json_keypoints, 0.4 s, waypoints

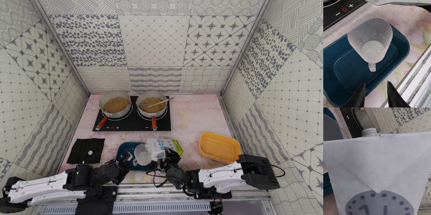R 168 -50 156, 91 37 -20, 35 -40 84, 49. L 100 140 131, 49 -51 -70, -73 -69 -1, 34. Camera -127 -21 890, 63 -2 -78, -2 -100 1
{"right": {"points": [59.0, -95.2, 180.4, 155.4, -36.6, 126.8, 179.9, -64.4, 185.4]}, "left": {"points": [40.5, 202.0, 215.4, 79.8, 121.7, 131.0, 119.2, 159.0, 131.2]}}

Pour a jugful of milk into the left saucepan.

{"right": {"points": [55.3, -71.1, 218.7, 166.7, -43.1, 181.4, 171.9, -41.7, 207.2]}, "left": {"points": [35.6, 210.9, 225.7, 76.6, 132.8, 139.8, 115.1, 172.0, 140.1]}}
